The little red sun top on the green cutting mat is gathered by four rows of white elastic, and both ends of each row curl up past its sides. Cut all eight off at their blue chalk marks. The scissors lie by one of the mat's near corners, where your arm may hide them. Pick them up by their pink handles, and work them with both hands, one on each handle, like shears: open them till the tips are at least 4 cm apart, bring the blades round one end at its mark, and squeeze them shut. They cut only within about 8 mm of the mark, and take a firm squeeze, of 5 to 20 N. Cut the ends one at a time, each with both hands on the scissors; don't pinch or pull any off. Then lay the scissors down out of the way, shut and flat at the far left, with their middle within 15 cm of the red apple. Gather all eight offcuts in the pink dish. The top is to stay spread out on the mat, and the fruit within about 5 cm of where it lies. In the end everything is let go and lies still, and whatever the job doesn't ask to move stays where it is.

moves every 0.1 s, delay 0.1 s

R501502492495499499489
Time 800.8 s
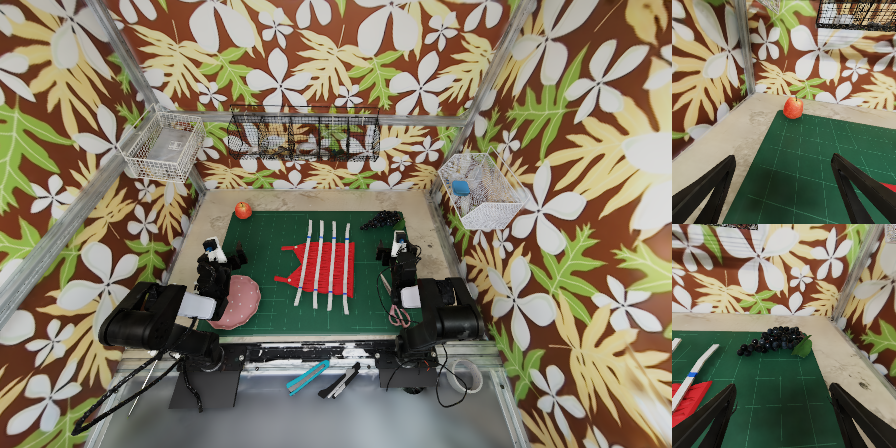C553 R555689377505523597600494496096 L399686369477516596597494524095

R502504484490498499489
R504505471484496498483
R505510462478495497489
R505522454471493496484
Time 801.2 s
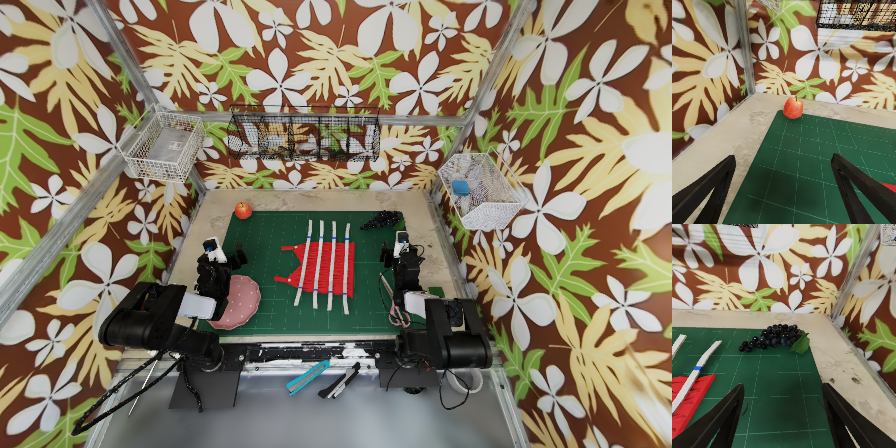C553 R557685371504529596600492498075 L399686369477516596597494524095

R502532450465492496489
R502533449463492496483
R501528448463491497488
R501526446464491497483
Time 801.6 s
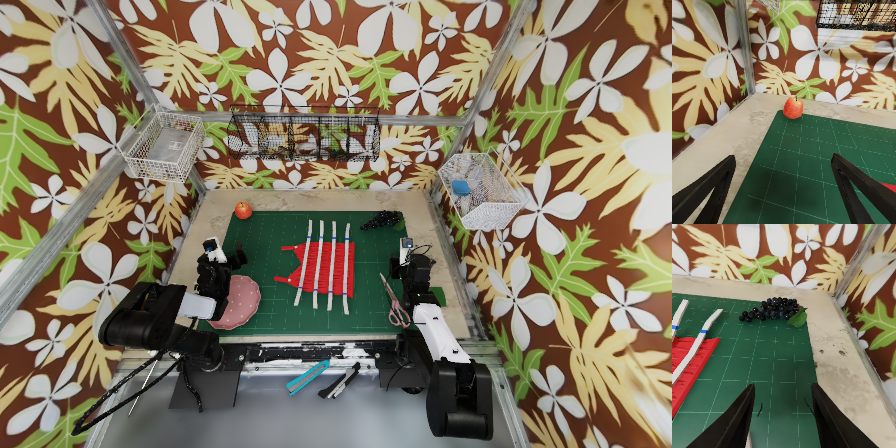C553 R559689360502550586599489504056 L399686369477516596597494524095

R500523445465491497489
R499522443466490497483
R499518443467490498488
R500516444468490498483
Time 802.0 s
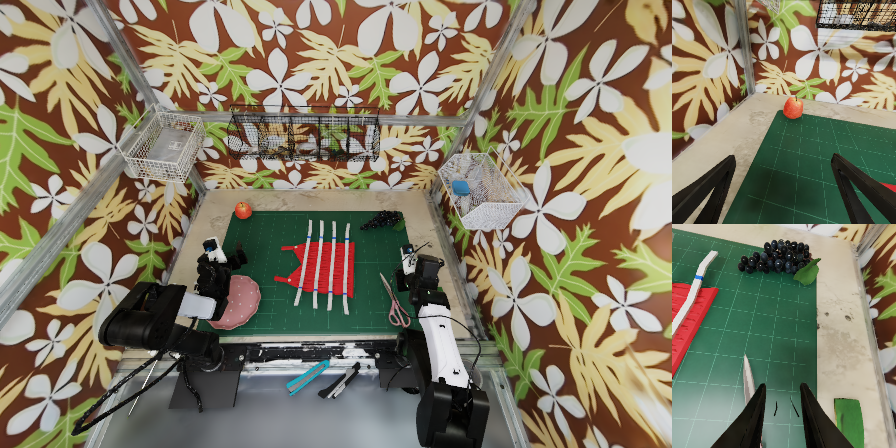C553 R561694346500575566598488513034 L399686369477516596597494524095

R499514445469490498489
R499514445470490498495
R500515445470490498500
R500510459478493499500
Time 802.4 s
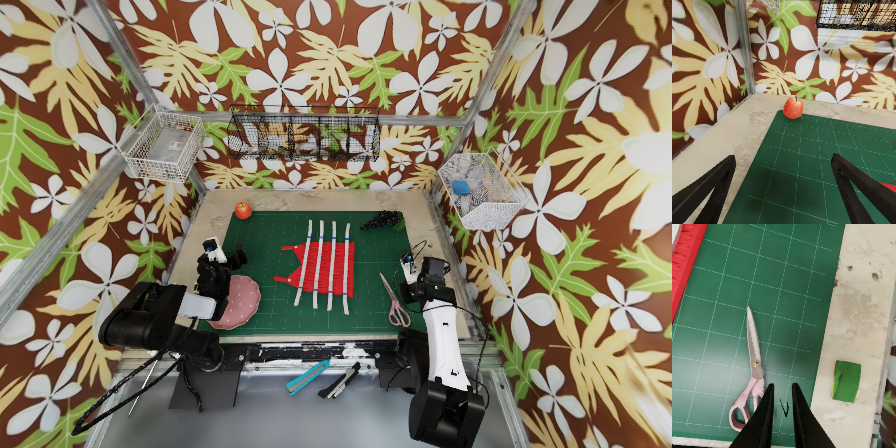C553 R563698332499590543597490523020 L399686369477516596597494524095

R500509464480493498500
R501508468482494498500
R503508470483495498500
R503505477487496498500
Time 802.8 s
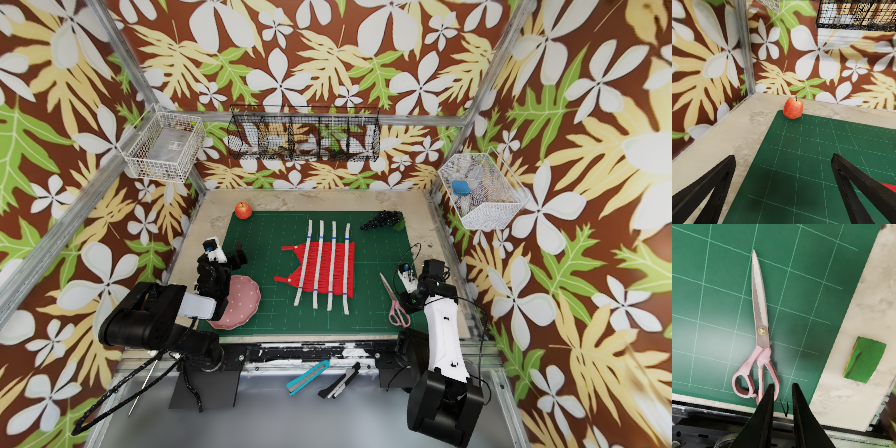C553 R563702322498597524595494530020 L399686369477516596597494524095

R502505482489496498500
R501507485489496498500
R500508486489497499500
R500509486490497499500
